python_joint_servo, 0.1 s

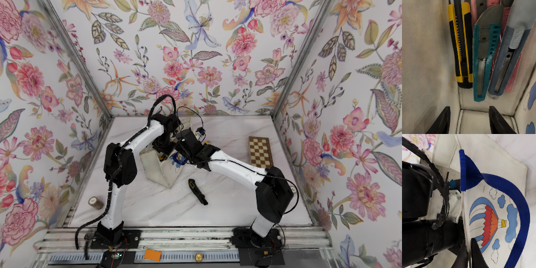R joints 47 96 77 -18 14 74, 352 32 208, 70 41 -58, -22 -65 -73, 6. L joints -28 128 117 -83 -10 -3, 382 133 98, 2 17 -99, -42 -89 -16, 48. Camera -138 -58 873, 64 -1 -77, -1 -100 0
right.servo_j([0.827, 1.674, 1.343, -0.317, 0.248, 1.296])
right.gripper.move(0.006)
left.servo_j([-0.493, 2.230, 2.043, -1.450, -0.170, -0.053])
left.gripper.move(0.048)

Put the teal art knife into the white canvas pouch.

right.gripper.move(0.000)
left.servo_j([-0.496, 2.218, 2.053, -1.448, -0.193, -0.068])
